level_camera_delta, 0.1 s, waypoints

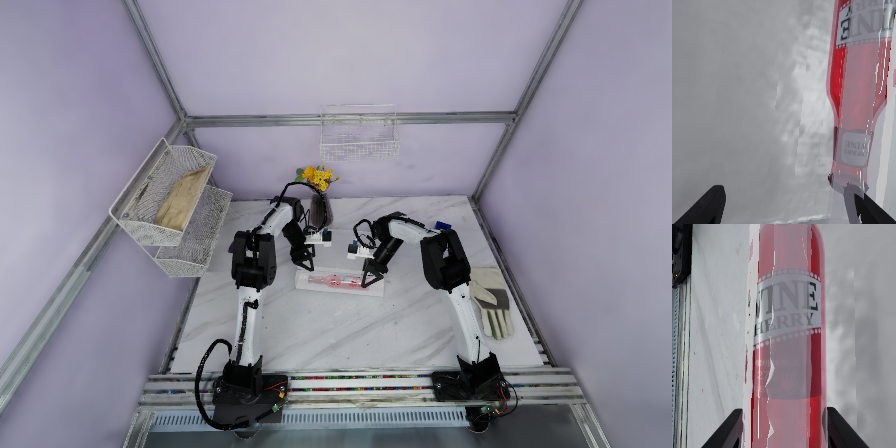R 89 854 462, -55 65 -52, 4 65 76, 52. L -97 839 536, 41 87 -29, 1 -32 -95, 76. Camera 888, -1 76 65, 100 1 0

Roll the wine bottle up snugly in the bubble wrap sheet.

R500499497498498500489 L500469505516507494499
